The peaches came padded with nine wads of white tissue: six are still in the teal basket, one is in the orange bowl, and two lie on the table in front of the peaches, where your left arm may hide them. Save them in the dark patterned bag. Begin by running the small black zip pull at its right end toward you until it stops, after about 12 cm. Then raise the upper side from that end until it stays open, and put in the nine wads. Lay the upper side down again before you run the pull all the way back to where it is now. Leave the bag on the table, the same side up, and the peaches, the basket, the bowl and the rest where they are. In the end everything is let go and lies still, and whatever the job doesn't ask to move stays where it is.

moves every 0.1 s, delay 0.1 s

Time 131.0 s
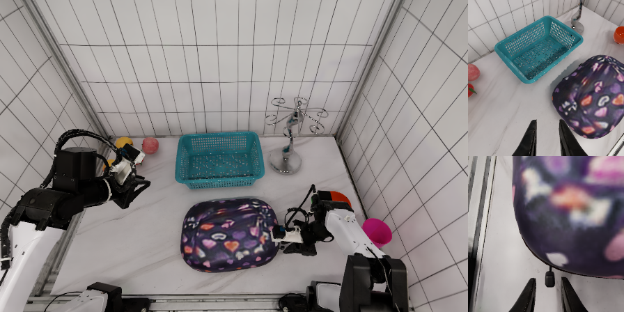C550 R541706322445583496494502600026 L439644346548563561579499438021

R497502501500502503500
R498501501
hold
hold
hold
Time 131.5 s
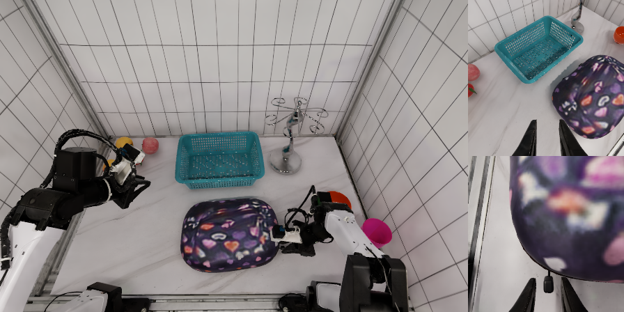C550 R540707323443582497496501600026 L439644346548563561579499438021

hold
hold
R500501499500500499487
R500502499500500499487
R501501500500500499479
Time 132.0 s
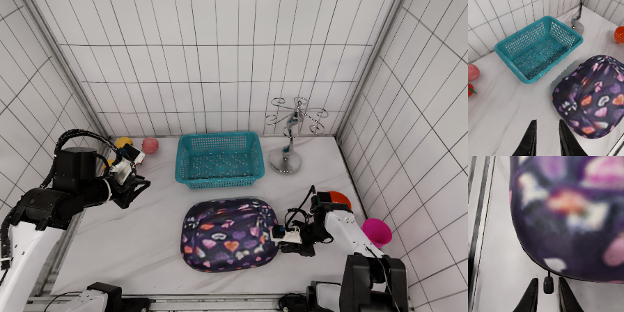C550 R540707323442582497496501600017 L439644346548563561579499438021

R501500501500500499486
R501500501500500499491
R501500500500500499491
R501500500500500499492
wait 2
R501501507
R501503514
R502503529
R502503540
